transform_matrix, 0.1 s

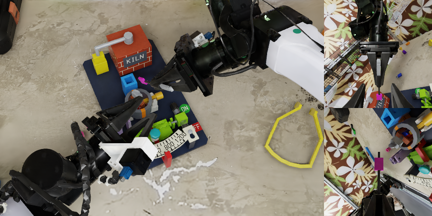R 333 4 194, -6 81 -58, -42 -54 -72, 11. L 262 32 216, 69 -71 13, -41 -54 -74, 38. Camera 11 17 709, 46 -3 -89, -3 -100 2
right matrix: 0.903 -0.425 -0.061 0.333 -0.201 -0.544 0.814 0.004 -0.379 -0.723 -0.577 0.194; gripper: 0.011
left matrix: -0.594 -0.414 0.689 0.262 -0.453 -0.536 -0.712 0.032 0.665 -0.735 0.131 0.216; gripper: 0.038

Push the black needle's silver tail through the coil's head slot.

right matrix: 0.905 -0.419 -0.073 0.330 -0.186 -0.546 0.817 0.004 -0.382 -0.726 -0.572 0.197; gripper: 0.000
left matrix: -0.594 -0.415 0.690 0.262 -0.453 -0.536 -0.712 0.032 0.665 -0.735 0.131 0.216
